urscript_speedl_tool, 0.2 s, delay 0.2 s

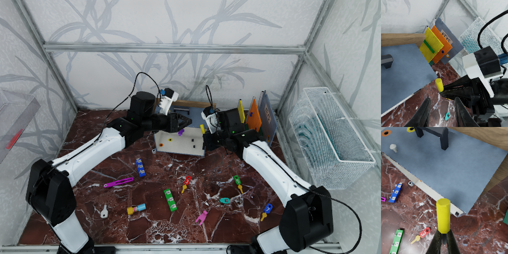R 74 668 524, -42 69 59, 85 8 52, 5. L -4 594 537, 86 35 37, 51 -58 -63, 31. Camera 902, 1 76 65, 100 -2 0

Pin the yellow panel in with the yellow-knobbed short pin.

speedl(in_tool([0.006, -0.026, 0.007, 0.04, 0.02, 0.04]), a=5) # right
rq_move(255) # right
speedl(in_tool([0.000, 0.000, 0.000, 0.00, 0.00, 0.00]), a=5) # left
rq_move(171) # left
